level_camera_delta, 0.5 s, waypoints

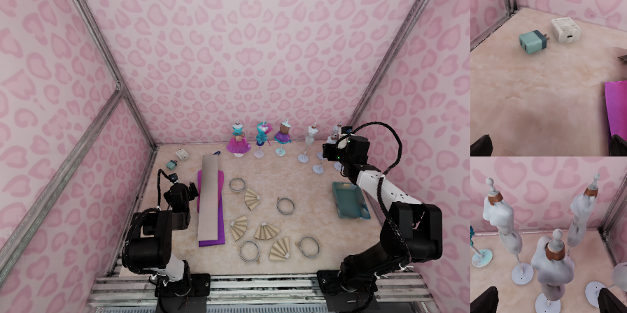R 429 658 601, 6 43 90, 100 0 -7, 80. L -277 804 485, -28 47 84, 93 -8 35, 93. Camera 878, -2 77 64, 100 2 0

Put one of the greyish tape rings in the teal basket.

R470522441477507505458 L500500500500500500500
